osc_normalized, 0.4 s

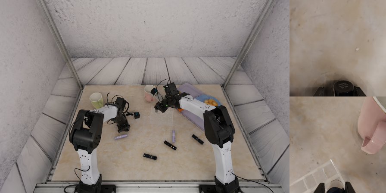R 475 -17 94, 38 51 -78, 80 -60 0, 25. L 364 180 14, 11 -24 -96, -93 -38 -1, 33. Camera -135 61 887, 66 0 -75, 0 -100 0

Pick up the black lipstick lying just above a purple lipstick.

[0.004, -0.010, 0.143, 0.023, -0.052, -0.002, 0.22, 0.005, 0.000, 0.013, -0.009, -0.006, -0.001, 1.00]
